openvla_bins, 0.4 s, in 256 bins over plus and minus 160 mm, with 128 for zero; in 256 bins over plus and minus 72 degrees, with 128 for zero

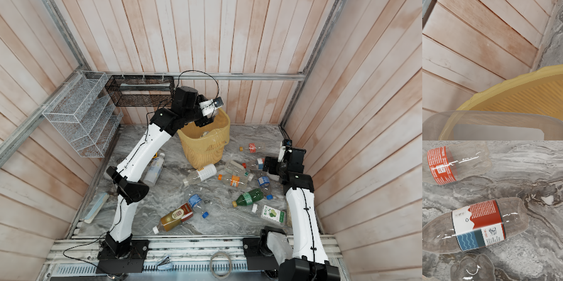R 296 100 778, 13 -12 98, 98 15 -11, 95. L -7 -136 752, 53 -29 79, 38 92 8, 69. Camera 882, 1 -64 -77

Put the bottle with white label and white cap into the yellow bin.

128 128 128 128 128 128 255 108 126 185 102 132 99 169
